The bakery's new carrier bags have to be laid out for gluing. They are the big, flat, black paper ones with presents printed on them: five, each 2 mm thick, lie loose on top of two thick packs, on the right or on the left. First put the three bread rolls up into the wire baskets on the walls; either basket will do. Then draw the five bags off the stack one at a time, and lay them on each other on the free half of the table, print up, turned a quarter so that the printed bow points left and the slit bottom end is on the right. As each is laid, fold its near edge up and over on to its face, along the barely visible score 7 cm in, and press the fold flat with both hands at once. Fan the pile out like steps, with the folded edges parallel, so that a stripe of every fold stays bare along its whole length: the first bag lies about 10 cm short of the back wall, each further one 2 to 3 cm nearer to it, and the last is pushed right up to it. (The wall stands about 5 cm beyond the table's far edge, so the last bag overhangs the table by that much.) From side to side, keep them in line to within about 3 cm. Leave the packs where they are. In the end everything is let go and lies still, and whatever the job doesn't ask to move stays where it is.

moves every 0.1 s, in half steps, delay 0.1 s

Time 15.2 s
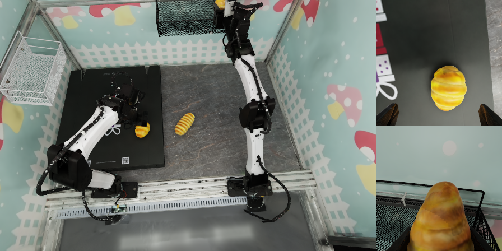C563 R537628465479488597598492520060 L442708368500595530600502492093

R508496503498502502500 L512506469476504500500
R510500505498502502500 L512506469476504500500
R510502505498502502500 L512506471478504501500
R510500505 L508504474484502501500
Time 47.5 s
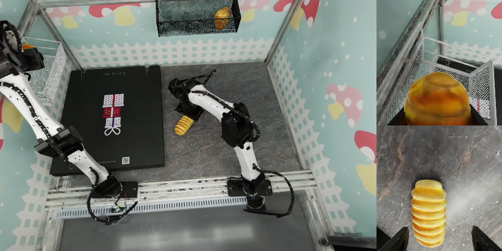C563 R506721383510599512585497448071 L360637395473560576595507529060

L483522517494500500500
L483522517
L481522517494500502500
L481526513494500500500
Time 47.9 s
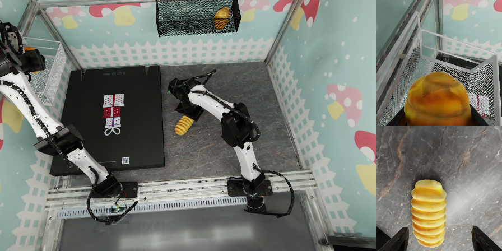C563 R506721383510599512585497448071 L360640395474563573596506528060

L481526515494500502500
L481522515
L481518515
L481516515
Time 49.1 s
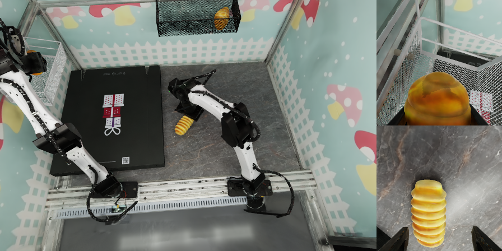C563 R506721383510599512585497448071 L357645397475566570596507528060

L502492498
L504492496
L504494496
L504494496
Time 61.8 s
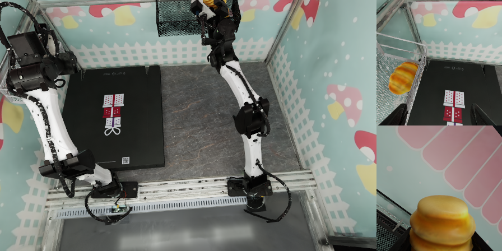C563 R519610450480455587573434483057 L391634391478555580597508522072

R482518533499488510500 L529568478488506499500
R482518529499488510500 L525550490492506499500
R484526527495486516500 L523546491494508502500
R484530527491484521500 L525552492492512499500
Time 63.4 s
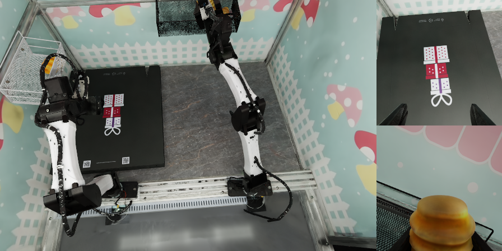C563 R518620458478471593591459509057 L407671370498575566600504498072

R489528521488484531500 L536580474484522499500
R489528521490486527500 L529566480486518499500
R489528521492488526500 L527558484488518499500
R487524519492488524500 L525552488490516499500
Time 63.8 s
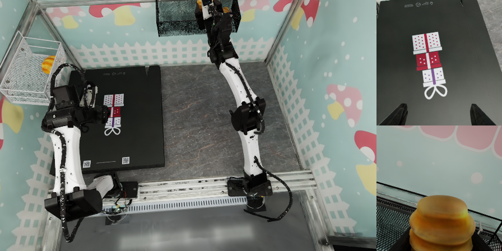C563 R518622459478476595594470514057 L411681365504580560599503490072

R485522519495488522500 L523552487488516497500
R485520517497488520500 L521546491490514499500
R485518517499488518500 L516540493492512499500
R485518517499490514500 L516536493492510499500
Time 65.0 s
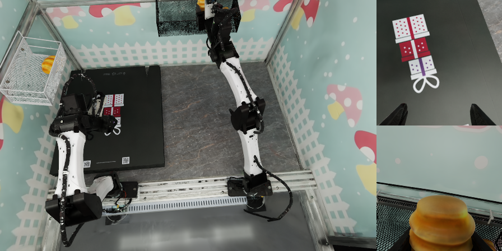C563 R518625460477482596597485520057 L416691360510584554598500481072

R483510513506492506500 L506518502496504500500
R485506511508494506500 L506518502
R490500505506496504500 L504516502
R494488498508498504500 L502510502
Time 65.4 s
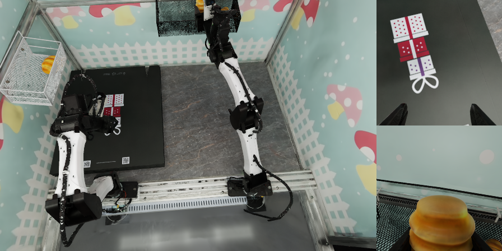C563 R517628462475482595596487523057 L417692360511584553598500480072

R498486496 L500506504
R498488496 L500504502
R498496498
hold
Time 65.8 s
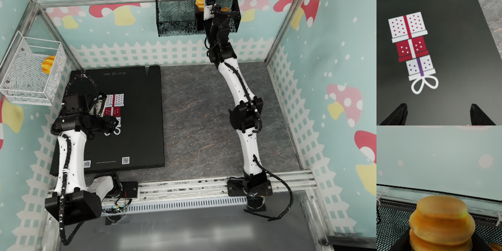C563 R517627462475479594597488523057 L417693361511584552598500479072

hold
hold
hold
R500502500498500498515 L500502498500500500494
R500502500498500498515 L500502498500500500494
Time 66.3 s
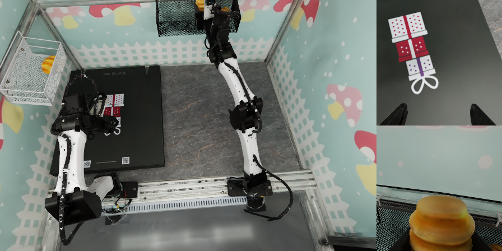C563 R517626462475478594597488523059 L417693361511584552598500479071

R500502500498500498510 L500500500500500500489
L500498500500500500489
R500504502 L500496500500500500489
R500506502 L500496500500500500489
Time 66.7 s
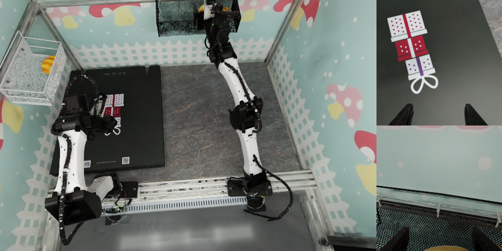C563 R517626462475478594597488523071 L417694360512585552598499479056

R500506502 L500496500500500500489
R498514504 L500496500500500500489
R498512504 L500496500500500500489
R498510504 L500496500500500500489
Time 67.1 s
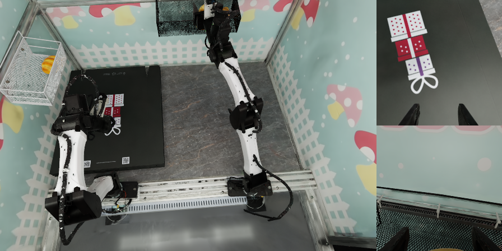C563 R517625462475478594597488523071 L417694360512585552598499479040

R498510504 L500496500500500500489
R498508502 L500496500500500500489
R500504502 L500496500500500500489
R500504502 L500496500502500500489
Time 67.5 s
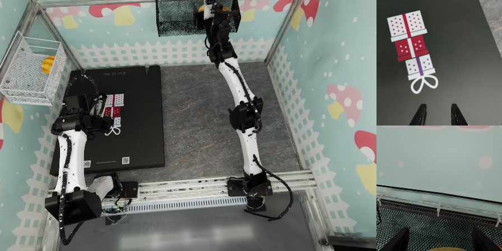C563 R517626462475479594596487523071 L417694360512585552598499479023

R500504502 L500496500502500500489
R498504502 L500498500500500500491
R500504502 L500498500500500500493
L500498500500500500495
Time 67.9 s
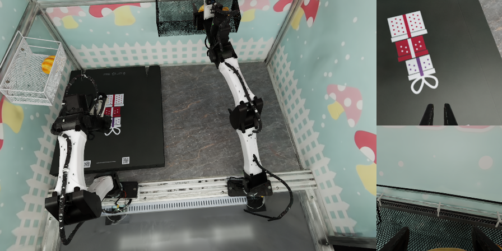C563 R516626462475479594596487523071 L417693360511585552598499479006

hold
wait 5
R503484492504500502500
R505470484
R510448471510500503500
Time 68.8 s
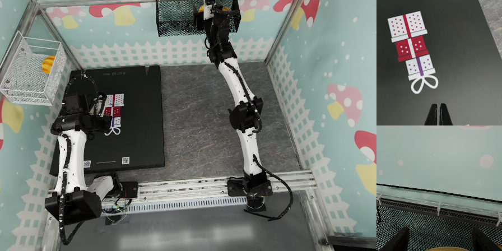C563 R516627462475480595596487523071 L417693360512585552598499479000

R515422455514500505500
R516416445514500505500
R518406435516500505500
R521404429518500507500
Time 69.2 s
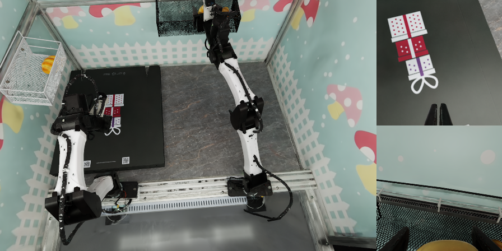C563 R517629462474482595596487523071 L417693360512585552598499479000

R521400425520500507500
R521400419522500507500
R519402415521500509500
R518404403519500509500
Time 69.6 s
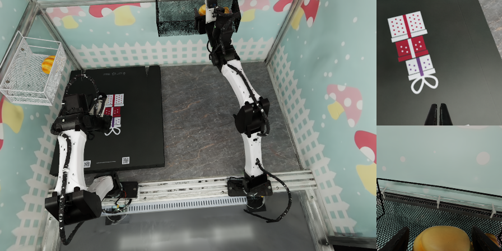C563 R518628455474483595596486524071 L417693360512585552598499479000

R519404395521502509500
R522404381521502509500
R526402375521502509500
R530404378521504509500
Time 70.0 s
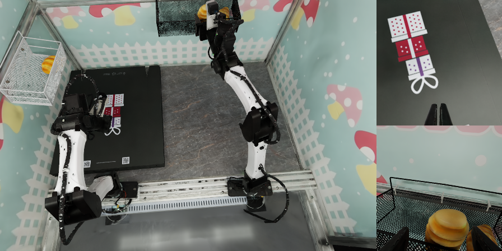C563 R518626445473483595596486525071 L417693360512585552598499479000

R526416379515502509500
R520436381509502511500
R511456382501502510500
R512460413503502508500
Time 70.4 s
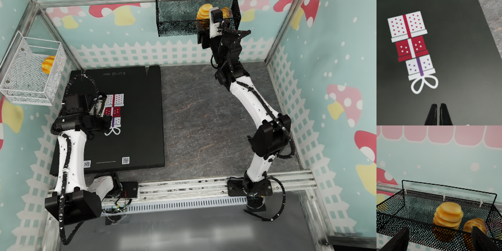C563 R519623429472482594596487526071 L417693360512585552598499479000

R505480426493500510500
R500508434481500509500
R494528435473500508500
R486536433467498510500
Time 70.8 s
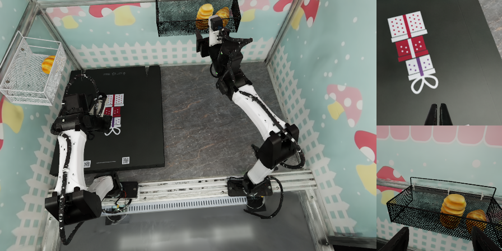C563 R516626419470489595595490529071 L417693360512585552598499479000

R486538435465498512500
R496534444469500512500
R494540443467500510500
R492546443463498510500
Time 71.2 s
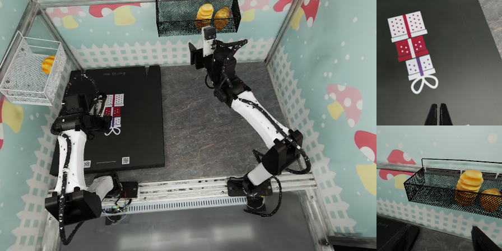C563 R512633412467503594594496533071 L417693360512585552598499479000

R493536447467498510500
R492540443465498512500
R490544441465500512500
R492536443469500510500
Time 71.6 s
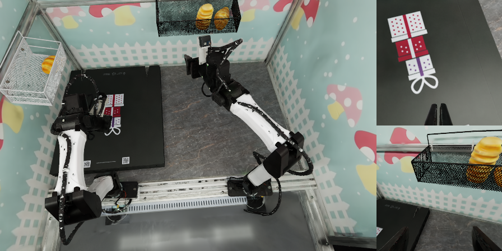C563 R507643406464520591593504536071 L417693360512585552598499479000

R490540441467500510500
R492542441465500510500
R495534446467500510500
R492538443467498510500
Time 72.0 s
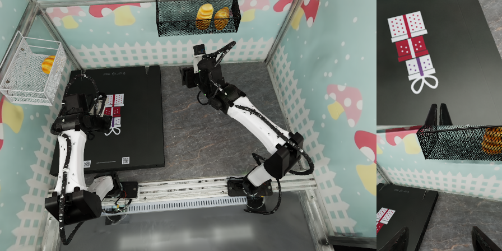C563 R503653399462535585592512537071 L417693360512585552598499479000

R488542441465498512500
R485536445467498510500
R482542443465496510500
R480550443461496510500
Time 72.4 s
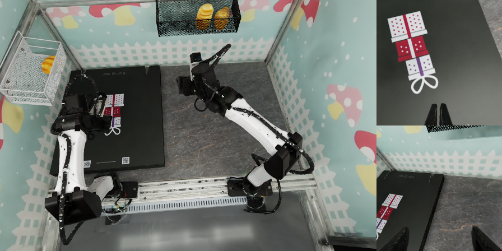C563 R499662392459548578591520536071 L417693360512585552598499479000

R479546451465496508500
R475554448463496508500
R471564448459496507500
R475558452464496506500
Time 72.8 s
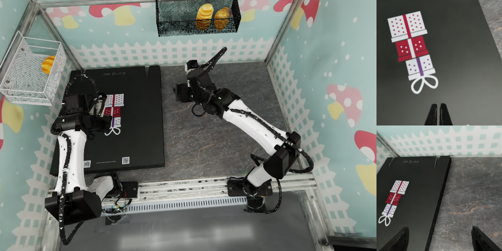C563 R495670384455560566589530534071 L417693360512585552598499479000

R473564450462496506500
R473568446458496505500
R475562450462496504500
R473566446460494503500
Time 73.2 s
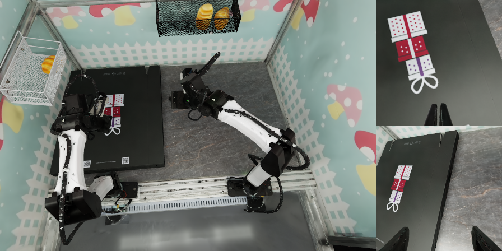C563 R491678379452569554588537531071 L417693360512585552598499479000

R473568444458494503500
R477560448462494504500
R473564446460494503500
R472566442458494505500
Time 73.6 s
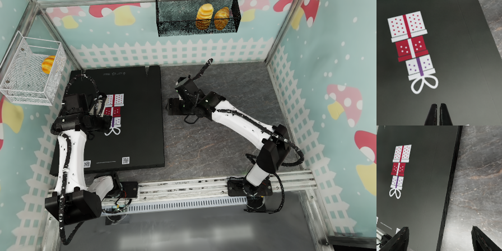C563 R486688373450577540586543527071 L417693360512585552598499479000

R473558446462494504500
R472562442460494503500
R470562442460494505500
R473556446462494504500
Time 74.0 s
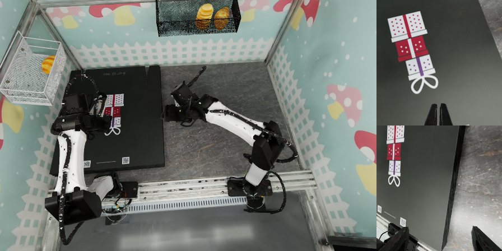C563 R482698366447582524585549521071 L417693360512585552598499479000

R471558446462494506500
R467556446461494508500
R469552448463494508500
R469554456470494506500
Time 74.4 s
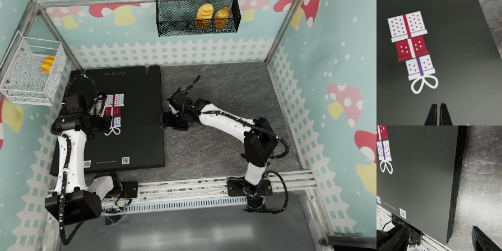C563 R478708359446584507584553514071 L417693360512585552598499479000

R472550464476496506500
R478544471482496505500
R483530477486498505500
R485522485490498505500
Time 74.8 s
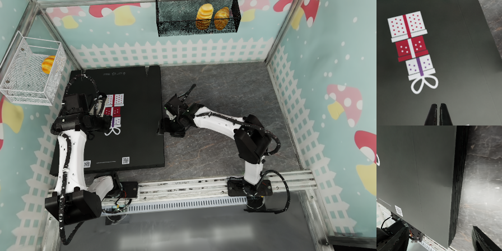C563 R474718355445584496583555509071 L417693360512585552598499479000

R489520487494498504500
R491522489
R495522488
R495520490
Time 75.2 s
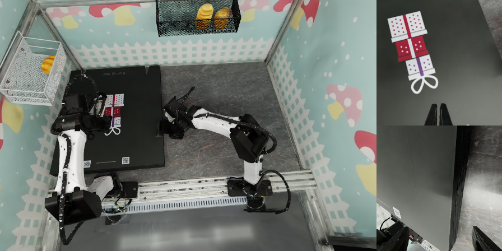C563 R473721354444583495582556508071 L417693360512585552598499479000

R495518490
R495518490
R497516488
R499512490
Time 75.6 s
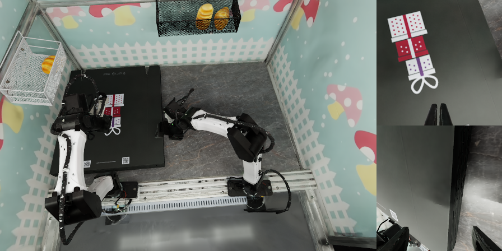C563 R472724354444583495582556508071 L417693360512585552598499479000

R499506490
R499502490
R501502490
R501502490
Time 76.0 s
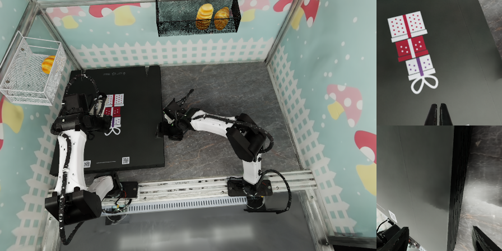C563 R472725354443582495582557508071 L417693360512585552598499479000

R501502490
R501504490
R503504490
R504504494
R504504496
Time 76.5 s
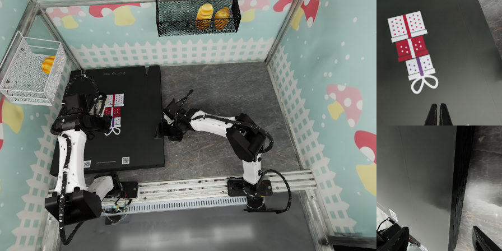C563 R471725353443582494582557508071 L417693360512585552598499479000

R504502498
hold
hold
hold
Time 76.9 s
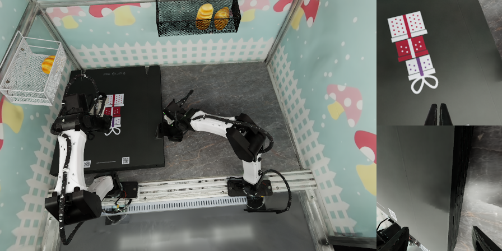C563 R472725353444582493582557508071 L417693360512585552598499479000

hold
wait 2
R500514502
R500528502
R498540502
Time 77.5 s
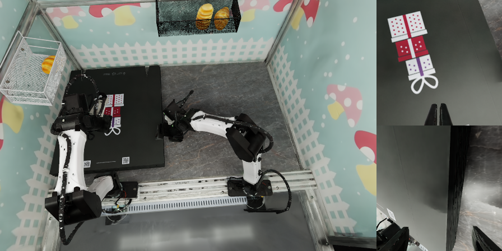C563 R472726352444583492582556507071 L417693360512585552598499479000

R494544506
R491536509
R487528511506500502500
R495536510506500496500
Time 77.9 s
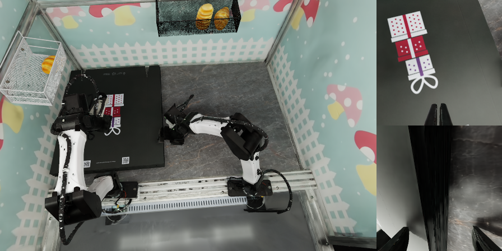C563 R473733352446583491583555507071 L417693360512585552598499479000

R506556506507502488500
R524554498505502486500
R543552491503502482500
R561552484501502480500
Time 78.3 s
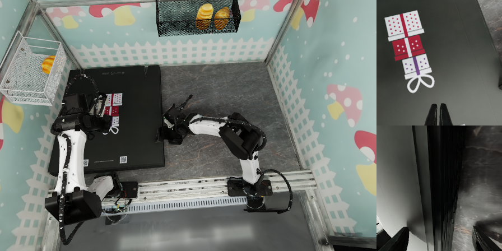C563 R471734353442581492580559509071 L417693360512585552598499479000

R573550479500502476500
R586548473498502474500
R592546468496502470500
R596546470496502470500
